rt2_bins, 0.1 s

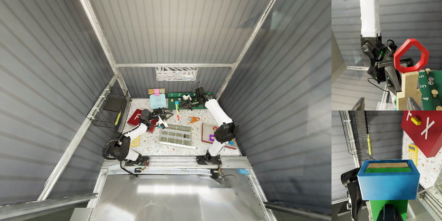R 337 -65 319, -3 95 -32, -1 -32 -95, 9. L 266 10 335, 6 -98 19, 7 -18 -98, 46. Camera -147 49 897, 61 1 -79, -1 -100 -2

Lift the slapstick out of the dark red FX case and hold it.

0 128 128 130 131 128 129 255 128 128 128 128 128 128 130
